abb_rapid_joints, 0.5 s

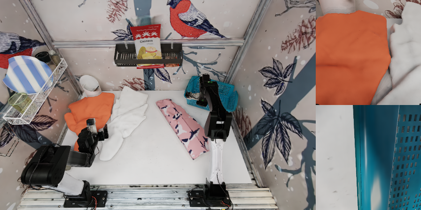R joints -3 142 137 -68 7 -72, 550 -354 86, 30 -13 -95, 87 -36 32, 22. L joints -1 89 14 58 -5 -1, 367 313 86, 95 7 -30, 7 -100 -2, 90. Camera -120 -56 879, 64 0 -77, 0 -100 -1
T_ROB_R: MoveAbsJ [-2.8,141.8,137.3,-67.5,6.6,-72.1], vmax, fine, tool0;
T_ROB_R: g_MoveTo 22.3;
T_ROB_L: MoveAbsJ [-1.3,88.7,13.9,58.0,-4.8,-1.1], vmax, fine, tool0;
T_ROB_L: g_MoveTo 89.6;

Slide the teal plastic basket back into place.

T_ROB_R: MoveAbsJ [-2.7,141.7,137.1,-67.4,6.7,-72.0], vmax, fine, tool0;
T_ROB_R: g_MoveTo 11.7;
